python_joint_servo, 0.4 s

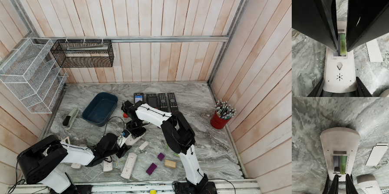R joints 43 121 95 -62 -11 90, 276 -3 46, -12 16 -98, -73 -68 -2, 13. L joints -47 92 23 30 1 1, 242 41 15, 51 -58 -64, -75 -66 0, 48. Camera -138 -68 891, 64 -1 -77, -2 -100 -1
right.servo_j([0.753, 2.113, 1.651, -1.083, -0.191, 1.578])
right.gripper.move(0.013)
left.servo_j([-0.814, 1.603, 0.398, 0.515, 0.019, 0.009])
left.gripper.move(0.048)

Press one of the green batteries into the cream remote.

right.servo_j([0.753, 2.111, 1.659, -1.076, -0.191, 1.579])
right.gripper.move(0.014)
left.servo_j([-0.813, 1.604, 0.398, 0.516, 0.019, 0.008])
left.gripper.move(0.041)
